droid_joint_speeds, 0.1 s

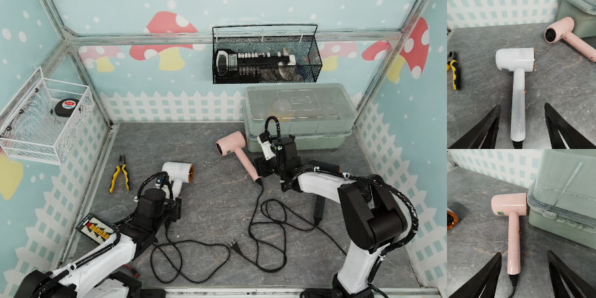R joints 23 105 60 9 -5 -4, 456 -107 109, 71 36 -60, 46 -89 1, 64. L joints -23 61 20 4 -12 -7, 296 215 99, 79 -12 -60, -15 -99 0, 65. Camera -121 32 893, 62 0 -78, 0 -100 0

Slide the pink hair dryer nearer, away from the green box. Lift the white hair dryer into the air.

[0.04, 0.10, 0.01, 0.07, 0.03, 0.02, 0.31, 0.00, 0.00, 0.00, 0.00, 0.00, 0.00, 0.31]
